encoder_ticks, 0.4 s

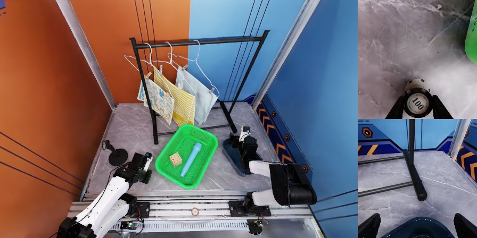R joints 1 83 21 42 9 3, 378 -323 108, 94 -14 -32, -15 -99 1, 93. L joints -19 48 24 -43 -1 0, 171 238 35, 35 -13 -93, -34 -94 0, 38. Camera -129 54 877, 64 -1 -77, -1 -100 0
2057,2990,2285,2523,2148,2079,93,1826,2600,2316,1555,2038,2045,38

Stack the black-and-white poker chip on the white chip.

2057,2990,2285,2523,2148,2079,93,1820,2627,2289,1616,2030,2038,33
